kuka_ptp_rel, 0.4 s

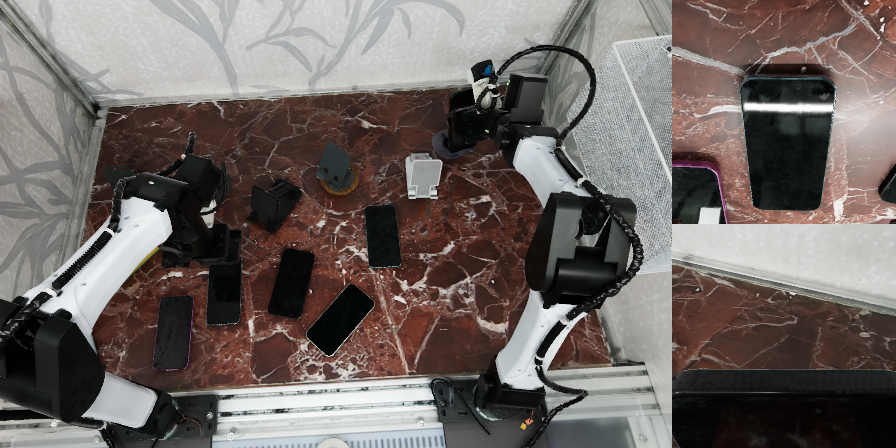R joints -8 119 88 -10 -19 -15, 569 -331 130, 75 22 -62, 27 -96 -1, 71. L joints -19 97 75 -69 0 -20, 275 207 109, -5 1 -100, 1 -100 -2, 90. Camera 13 -34 864, 39 0 -92, -5 -100 -2

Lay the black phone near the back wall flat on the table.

R: PTP_REL {A1 1.28, A2 -11.52, A3 -4.13, A4 -20.40, A5 4.70, A6 -2.43}
R: GRIP(30.2)
L: GRIP(91.4)
